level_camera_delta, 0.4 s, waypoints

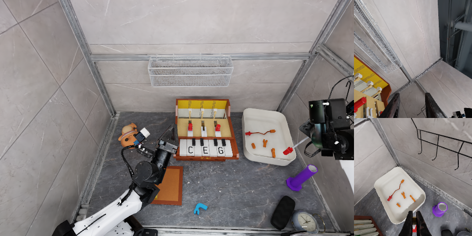R 478 468 370, 58 55 60, 62 18 -76, 7. L -28 487 399, 34 -42 84, 29 -81 -52, 35. Camera 877, -2 73 68, 100 2 0

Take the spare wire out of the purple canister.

R412492528508485535493 L480484488497487464501
